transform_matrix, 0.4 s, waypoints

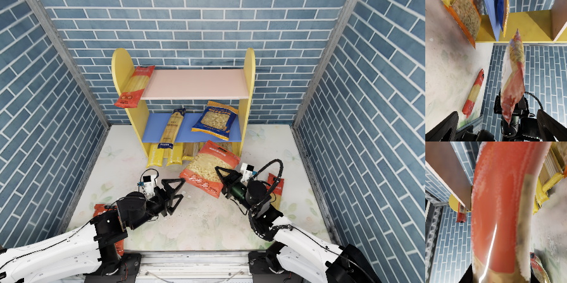R 264 -90 236, 74 68 -3, -7 3 -100, 34. L 197 45 230, 66 -71 -24, 16 -18 97, 91. Camera -123 -65 881, 64 -1 -77, -1 -100 0
right matrix: 0.674 -0.071 0.735 0.264 -0.735 0.034 0.677 -0.090 -0.073 -0.997 -0.029 0.236; gripper: 0.034
left matrix: 0.732 0.161 0.662 0.197 0.681 -0.180 -0.709 0.045 0.005 0.970 -0.242 0.230; gripper: 0.091

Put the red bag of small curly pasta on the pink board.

right matrix: 0.621 -0.054 0.782 0.271 -0.779 0.070 0.623 -0.101 -0.088 -0.996 0.001 0.249; gripper: 0.000
left matrix: 0.751 0.104 0.652 0.192 0.660 -0.079 -0.747 0.040 -0.027 0.991 -0.128 0.252; gripper: 0.092
